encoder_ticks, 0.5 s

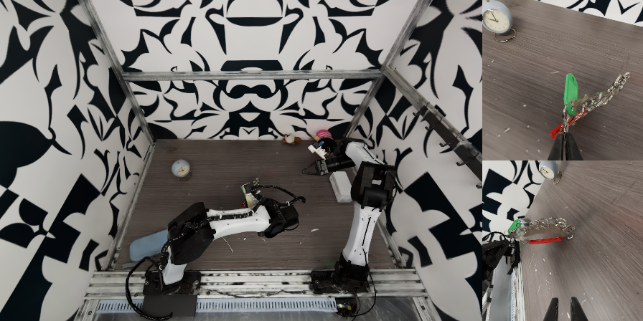R joints -10 133 109 -92 -64 -61, 408 -230 151, -1 92 -39, 56 -32 -76, 12. L joints -68 112 84 -64 -57 -94, 259 29 153, 77 34 -54, 41 -91 1, 1. Camera -116 62 885, 62 -1 -78, -1 -100 1
1930,3561,3291,999,1325,1353,12,1269,3320,3000,1324,1398,974,1

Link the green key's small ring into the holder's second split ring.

1930,3561,3291,999,1325,1353,12,1269,3321,3002,1314,1410,974,0
